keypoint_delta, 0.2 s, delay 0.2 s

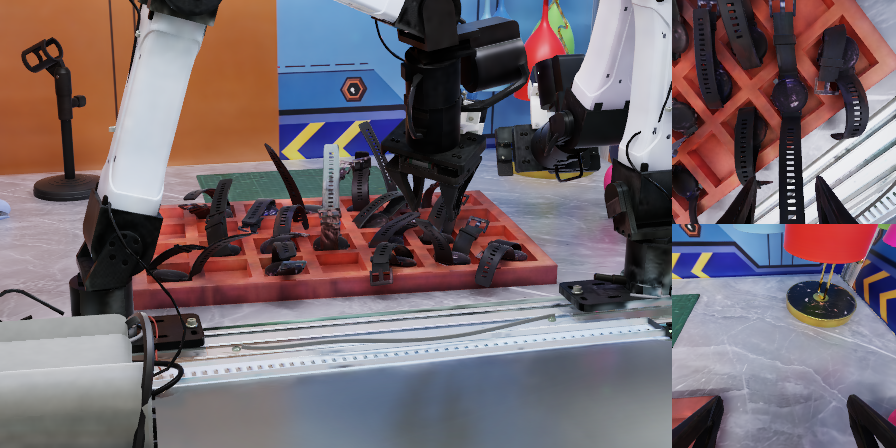R 289 389 1545, -5 40 92, 100 -4 7, 96. L 113 364 1215, 6 94 32, 86 11 -50, 46. Camera 471, 0 30 95, 100 0 0

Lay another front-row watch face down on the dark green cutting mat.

R500500500500500500500500500 L502524504508498500500499504
